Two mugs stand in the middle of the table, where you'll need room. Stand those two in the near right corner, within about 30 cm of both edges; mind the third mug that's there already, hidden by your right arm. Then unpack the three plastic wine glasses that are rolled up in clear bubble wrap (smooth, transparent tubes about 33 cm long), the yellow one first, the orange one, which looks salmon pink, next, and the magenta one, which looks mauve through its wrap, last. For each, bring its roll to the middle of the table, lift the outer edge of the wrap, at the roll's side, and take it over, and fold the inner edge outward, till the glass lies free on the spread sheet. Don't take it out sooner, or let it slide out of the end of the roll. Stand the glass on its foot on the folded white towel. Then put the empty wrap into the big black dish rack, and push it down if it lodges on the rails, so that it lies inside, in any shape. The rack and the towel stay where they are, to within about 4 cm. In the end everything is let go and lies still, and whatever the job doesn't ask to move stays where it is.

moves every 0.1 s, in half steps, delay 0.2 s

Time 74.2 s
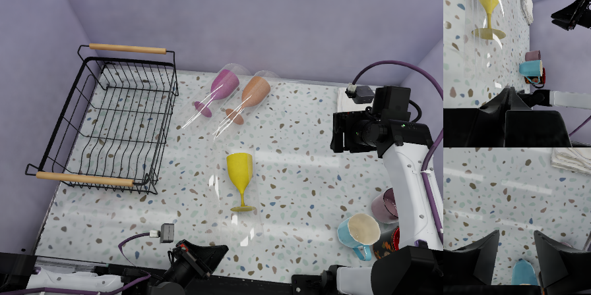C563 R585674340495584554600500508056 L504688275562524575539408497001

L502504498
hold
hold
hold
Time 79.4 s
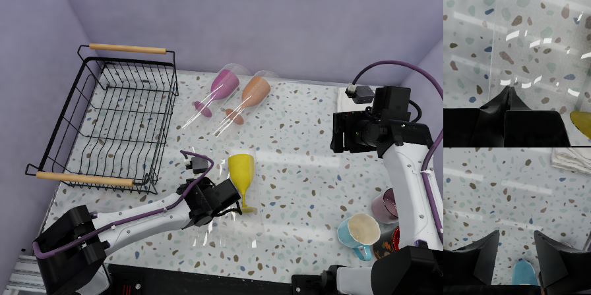C563 R585674340495584554600500508056 L480710310484582555598506519000

L519482510503518490500
L584442514503534488500
L616426514503542488500
L626426513503544490500
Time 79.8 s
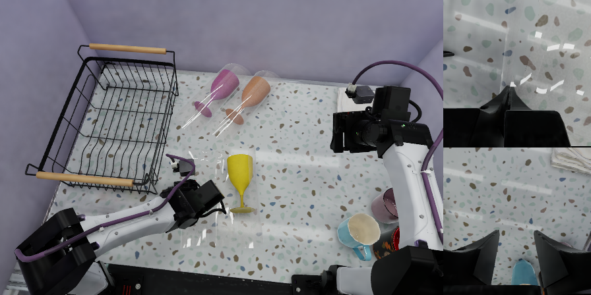C563 R585674340495584554600500508056 L480710311490582557599504513000

L603450503498540498500
L560478497495530507500
L560482497495530507500
L570482498496532504500
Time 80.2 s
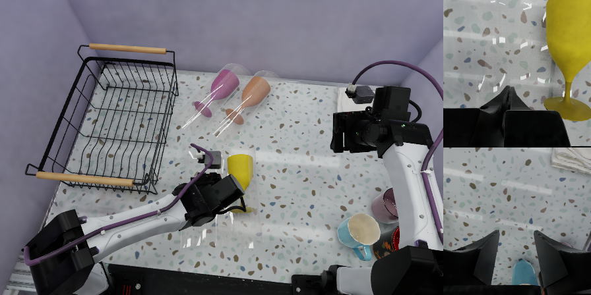C563 R585674340495584554600500508056 L496702313502581559600500497000

L592478500498538502500
L576482499498532500500
L576486499498524500500
L579490503498518498500
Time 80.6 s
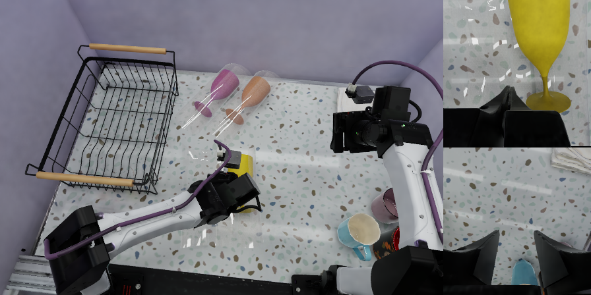C563 R585674340495584554600500508056 L506701313509581558598502482000

L591490504498516498500
L597498501498514498500
L594504499498510500500
L578506501498506500500
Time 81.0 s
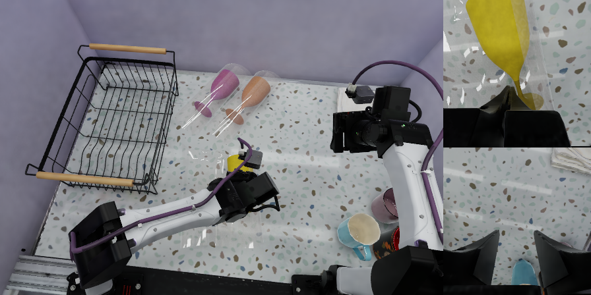C563 R585674340495584554600500508056 L518701313513581557597502476000

L570514502
L558518501
L557518505
L543510504
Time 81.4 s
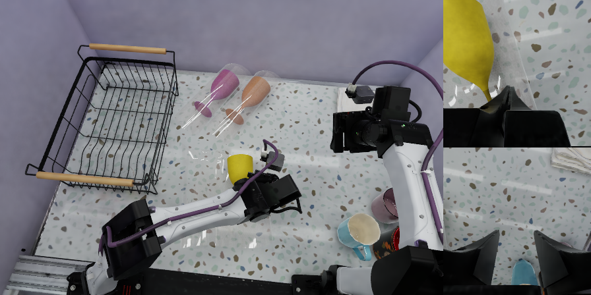C563 R585674340495584554600500508056 L530704313514582556596503472000

L534508503
L528504503
L531502505
L529504505
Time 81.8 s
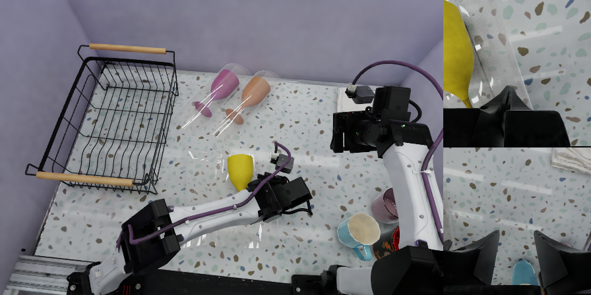C563 R585674340495584554600500508056 L536708313513582555596503472000

L525504506
L523502506
L523500506
L523500506
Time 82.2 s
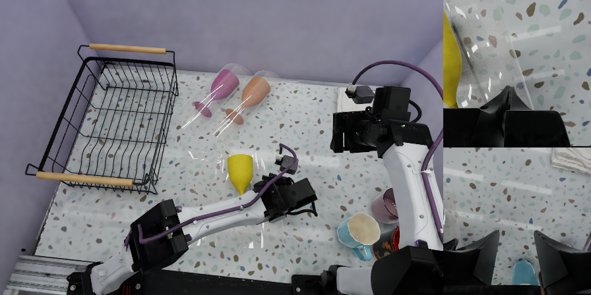C563 R585674340495584554600500508056 L539710313513583555596503472000

L521498506
L515494507
L509492507
L507488507
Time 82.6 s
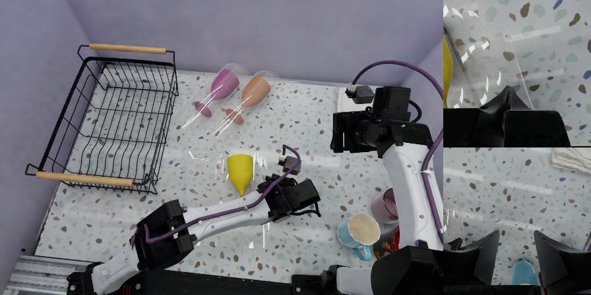C563 R585674340495584554600500508056 L541712313513583555596503472000

L509488507
L509488507
L507490505
L502496504
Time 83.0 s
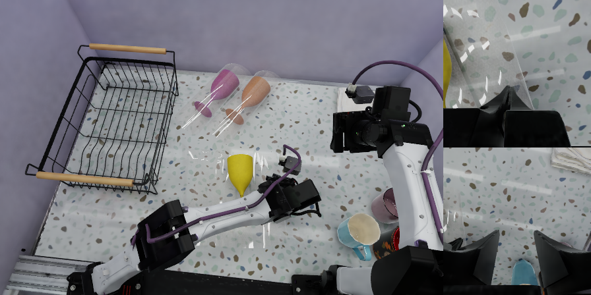C563 R585674340495584554600500508056 L541711314514582555596502472000

hold
hold
hold
hold
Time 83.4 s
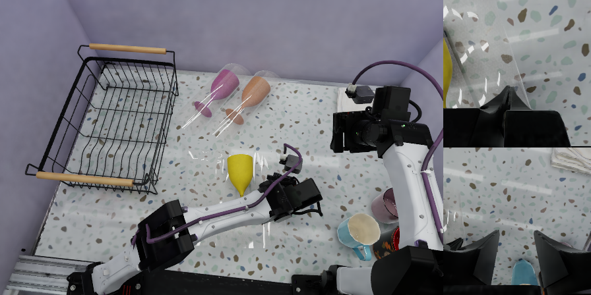C563 R585674340495584554600500508056 L542710314514582556596502473000

L490474499
L478444500
L470418499
L476414500
L468390501501500492500
L460378500503500490500
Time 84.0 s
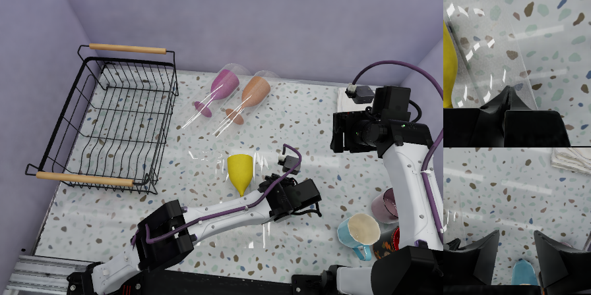C563 R585674340495584554600500508056 L538709313510583554596506473000

L449380497503500490500
L427406491501500494500
L406438486
L394462482
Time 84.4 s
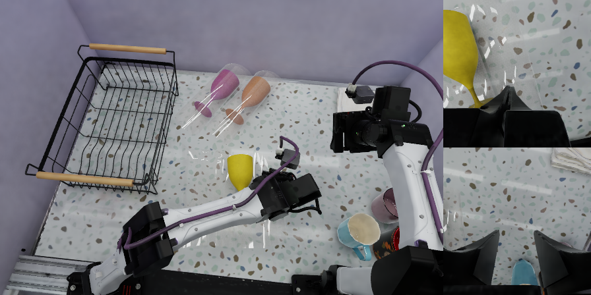C563 R585674340495584554600500508056 L535694312515581556596501473000

L425472489
R473504488494502501481 L442462501503502494540
R446510477486502499481 L449454513505502489540
R422516465480504500485 L435454516505502491540
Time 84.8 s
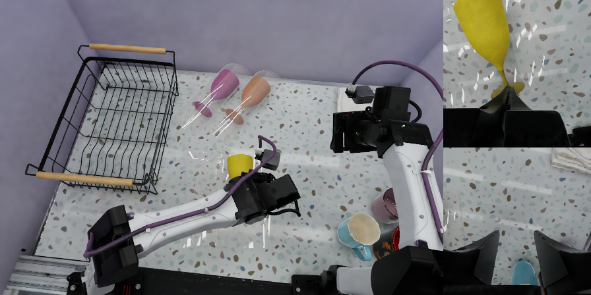C563 R584674340495584554600500508045 L520691309511582556597505474022

R436516464480504500500 L447456517505502491519
R444518459478508498500 L457444530509500491515
R446518455478512496500 L463440539513500491508
R433520450473512494500 L456438550515498493500
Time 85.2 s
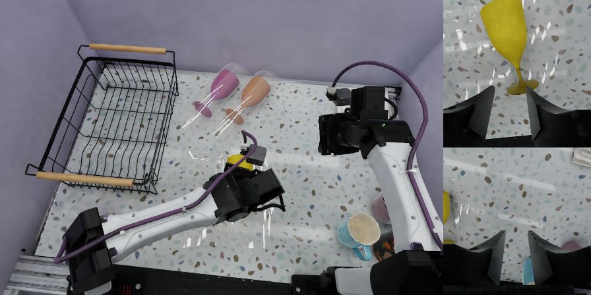C563 R572676336493588547599502511037 L513685312512581558597503476055

R442516459478510496500 L460446544514498495500
R446518459478512496500 L456442548518498494500
R448518463475514494500 L454444550518498494500
R434522460473514494500 L447440559520498494500
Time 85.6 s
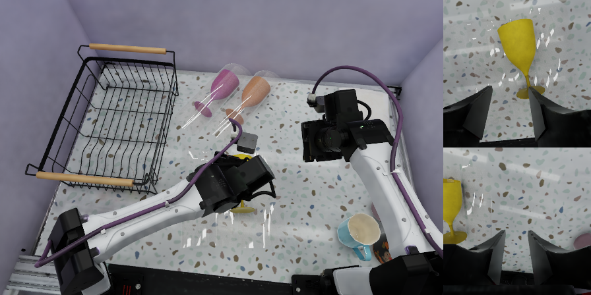C563 R562677331493591540599502511037 L508680317511578561598503478056

R445518469477510494500 L454448548518498494500
R447514469477512494500 L448454547518498494500
R447510469477514494500 L444462543518498496500
R433512466475512492500 L432464550520498496500
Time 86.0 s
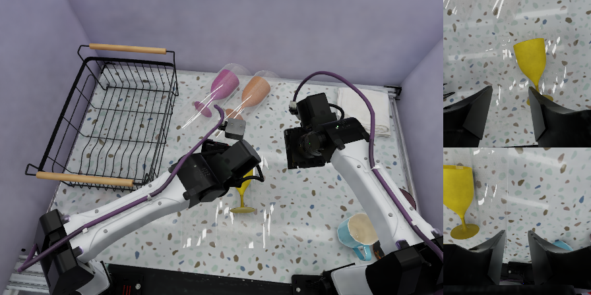C563 R552681325494595531599503510037 L502674325510574567598503482056

R445512471479510494500 L444466545518498494500
R447514467479510492500 L442466545519498492500
R447512465477512492500 L440472544521498492500
R432512462475512492500 L426480547522498494500
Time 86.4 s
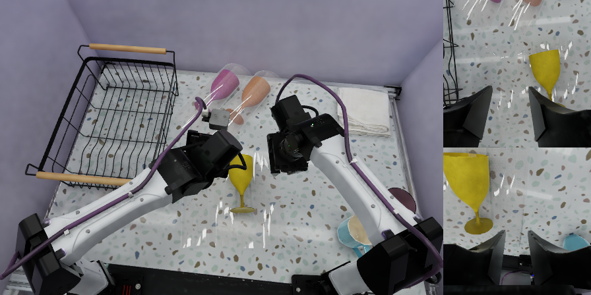C563 R542683321495597522600503509037 L493671331508570571599504485056

R443512469479508492500 L439478540520498494500
R445514465477510492500 L444474541521500492500
R444512461477512492500 L446474541523502490500
R428512456473510494500 L430480547523502492500
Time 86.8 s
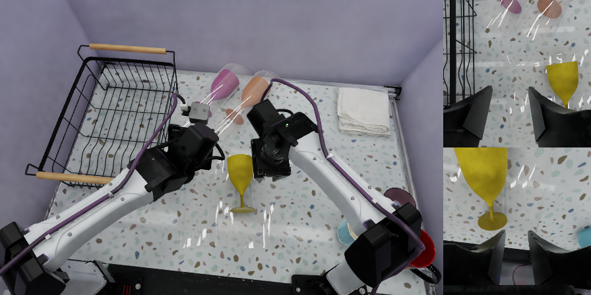C563 R531685317498599513600502506037 L481671337505565576599505490056

R440512461477508494500 L445478539519502490500
R455530464479508494500 L449474535521504490500
R469544471481508494500 L448476527523506490500
R471552472483508493500 L438482522523506490500
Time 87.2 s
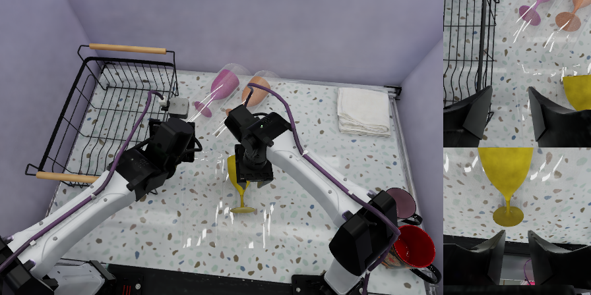C563 R521687313498600506600502505037 L470670342501560580600505495056

R476550476485506493500 L450476521521504490500
R486540481487504493500 L467470509521506490500
R497524486491504493500 L480472500519508492500
R503516490491504495500 L475482490517508492500
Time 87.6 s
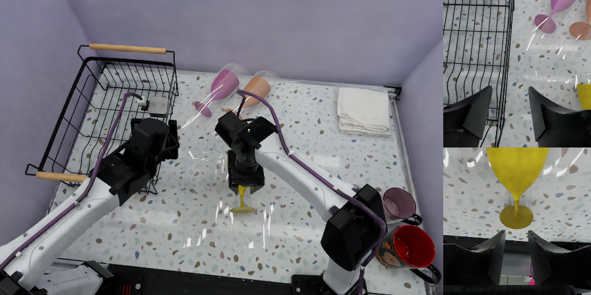C563 R517691311498600502600502503037 L460670344500555584600504498056

R505516489491502493500 L473482490516506495500
R505516489491502493500 L477480494515506493500
R505516489493502493500 L486482495514508495500
R505514489493502493500 L488486495512508495500
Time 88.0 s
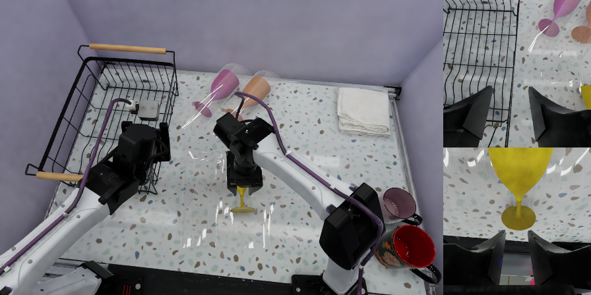C563 R517692311498600501600502503037 L456669342500551586600503498056

R505508491495502494500 L488488495512506495500
R505504491 L488488495512506495500
R505502493 L490488497512506495500
R505500493 L494486499510508495500
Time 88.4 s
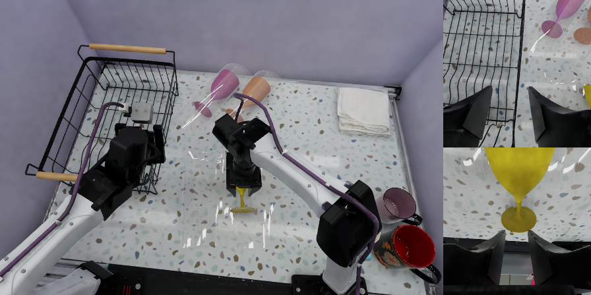C563 R517694311500600499600500501037 L453669341500550587600503498056

R506500495 L500488502510508495500
R504500498 L504490502508508495500
L506492501508508495500
L506492501508508495500
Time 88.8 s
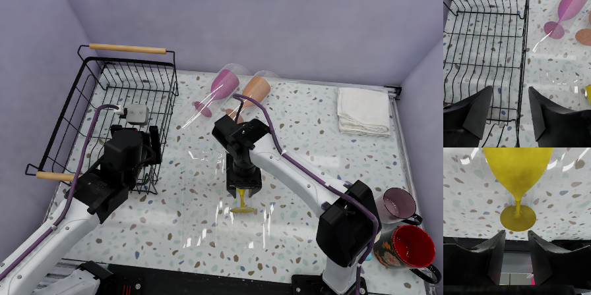C563 R517694310501600498600499501037 L451668340500549587600503499056

L504492502508508495500
L504490502508506495500
L504490504506504495500
L504492504
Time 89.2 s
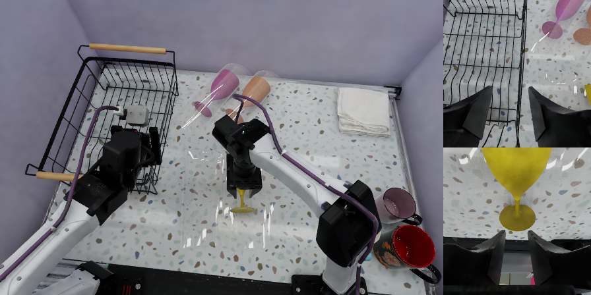C563 R517694310501600498600499501037 L452668340502547588600502496056

hold
hold
L498504498
L498504498
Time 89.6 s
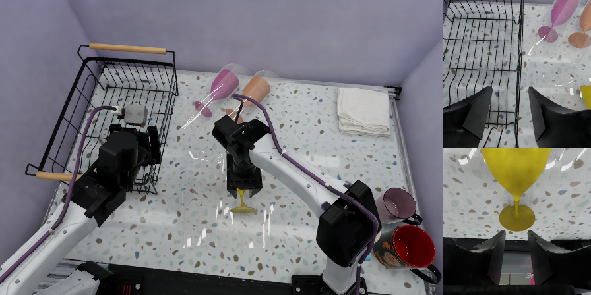C563 R518694310501600498600499501037 L452667341505545589600500495056

L498504498
L498504498
L498504498
L498504498
L498504498
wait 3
R500526502490500501500
R500546504484500501500
R500560504478500500500
R498554504480500502500
R499544508488500505500
R499532508495500509500
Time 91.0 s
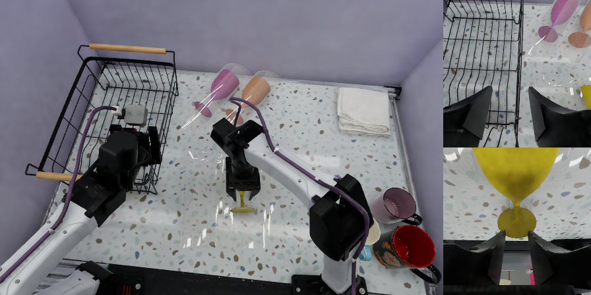C563 R518701309505599490600495502037 L452667341505545589600500495056

R497528506499500508500
R497526506499500508500
R495524509501500508500
R495524509501500508500
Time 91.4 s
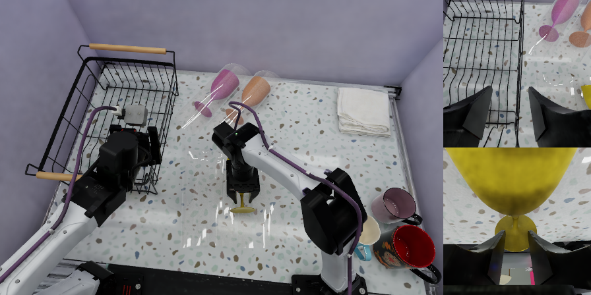C563 R518705309505599488600496501037 L452667340504546589600500495056

R495524507499500506500
R495524507499500506500
R495518507499500506500
R497514506499500506500
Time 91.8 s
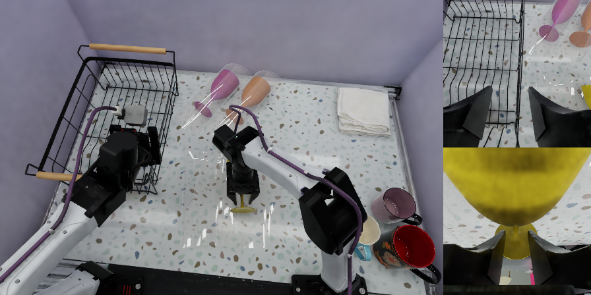C563 R518708309504599489600496501037 L452667340504546589600501495056

R497508506499500506500
R497506506499500506500
R498506504
R498506504
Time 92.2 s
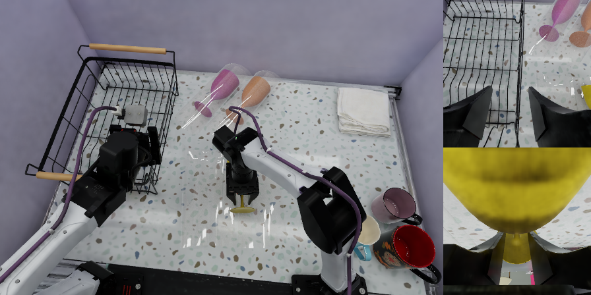C563 R518709309504599489600497501037 L452667340504546589600501495056

R498504504
R500504504
hold
hold
